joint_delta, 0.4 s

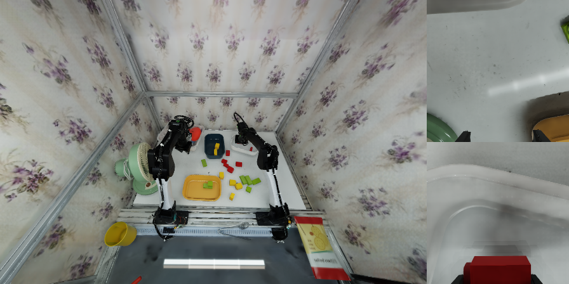R joints 14 147 131 -51 9 18, 574 -172 45, 45 -3 -89, -8 -100 -1, 42. L joints -8 116 111 -86 1 10, 374 256 155, -1 -1 -100, -28 -96 1, 43. Camera -148 66 854, 66 -1 -75, 1 -100 2

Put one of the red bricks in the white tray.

R500505463573489496512 L500500500500500500501
